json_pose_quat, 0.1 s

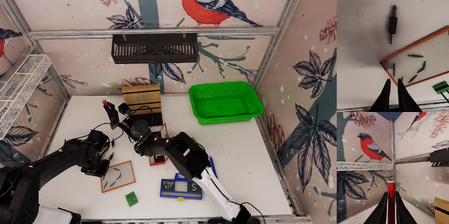R 430 198 260, 56 71 42, 79 -61 -3, 13. L 222 241 46, 4 -1 -100, -19 -98 0, 16. Camera -116 -58 876, 63 0 -77, -2 -100 -1
{"right": {"position": [0.430, 0.198, 0.260], "rotation": [0.382, -0.490, -0.226, -0.751], "gripper": 0.013}, "left": {"position": [0.222, 0.241, 0.046], "rotation": [0.002, 0.995, -0.094, 0.019], "gripper": 0.016}}

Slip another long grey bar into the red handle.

{"right": {"position": [0.430, 0.198, 0.259], "rotation": [0.381, -0.490, -0.226, -0.750], "gripper": 0.000}, "left": {"position": [0.225, 0.239, 0.032], "rotation": [0.002, 0.995, -0.094, 0.031], "gripper": 0.018}}
